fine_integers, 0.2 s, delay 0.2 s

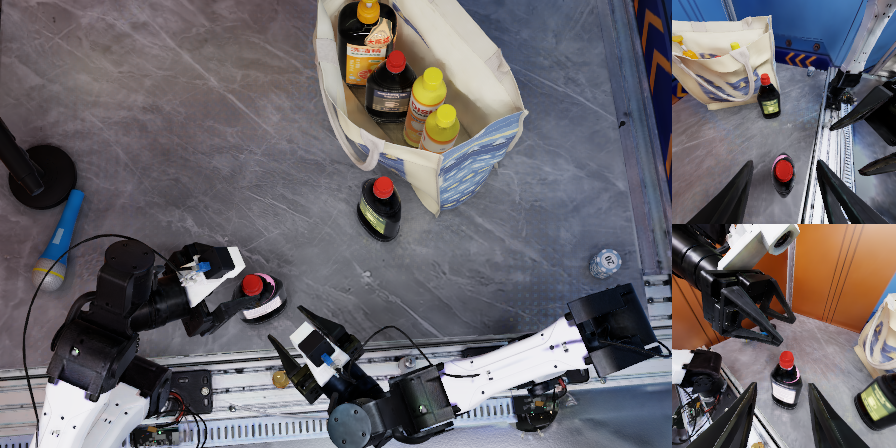R 56 61 247, 76 62 -18, 63 -77 2, 49. L 128 125 270, 30 -82 -49, -94 -34 -1, 66. Camera -112 13 1376, 27 -2 -96, -8 -100 0
5594,6088,24746,-20130,-7326,-16796,4930,12780,12509,26959,18876,-13266,11079,6571

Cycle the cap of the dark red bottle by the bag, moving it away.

5586,6088,24685,-20103,-7400,-16808,4972,12791,12722,27088,19130,-13193,10954,6560
